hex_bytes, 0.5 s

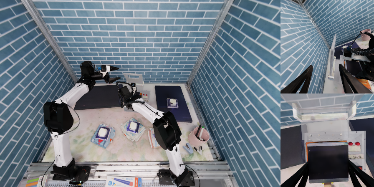R -47 654 506, 9 67 73, 99 1 -13, 87. L -148 471 569, 98 1 20, 17 48 -86, 66. Camera 800, 1 77 64, 100 -1 0

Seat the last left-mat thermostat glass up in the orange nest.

79D7F887F7E27C77F58198008008008008008004B9
